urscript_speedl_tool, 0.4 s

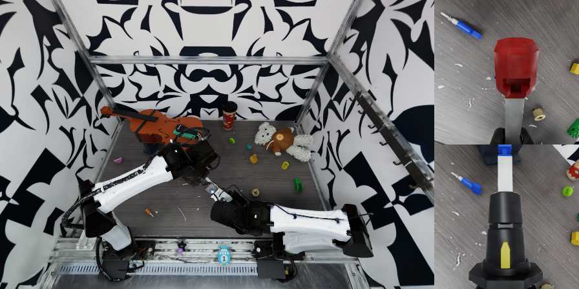R 37 712 298, -26 62 74, 69 -41 59, 24. L -51 674 374, 16 91 39, 69 -38 62, 9. Camera 897, 1 79 61, 100 -1 0

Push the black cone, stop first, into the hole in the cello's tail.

speedl(in_tool([-0.014, 0.002, 0.001, -0.01, -0.05, -0.05]), a=5) # right
rq_move(255) # right
speedl(in_tool([0.012, 0.001, -0.003, -0.01, 0.04, -0.02]), a=5) # left
rq_move(255) # left
